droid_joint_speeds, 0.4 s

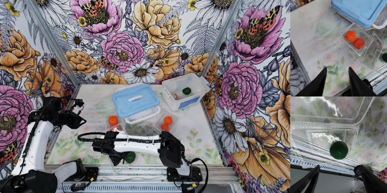R joints 80 115 100 -84 7 45, 82 31 115, 11 -18 -98, 55 -81 21, 93. L joints 15 65 65 -68 22 41, 247 305 209, 45 -27 -85, -51 -86 0, 51. Camera -123 -68 867, 64 -1 -76, 0 -100 1

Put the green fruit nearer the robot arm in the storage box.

[0.01, -0.02, -0.21, 0.21, 0.00, 0.02, 0.07, 0.00, 0.00, 0.00, 0.00, 0.00, 0.00, 0.45]
